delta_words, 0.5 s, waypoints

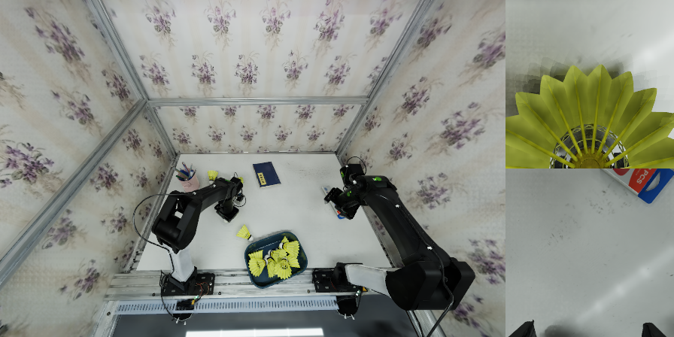R 355 627 313, 0 98 19, 72 13 -69, 67. L -124 769 323, -9 99 -12, 82 0 -58, 29. Camera 791, 1 76 65, 100 -1 0

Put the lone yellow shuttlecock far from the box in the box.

R open 1 L right 38 up 76 near 31 tipaway 4 ccw 2 tipright 6 close 13
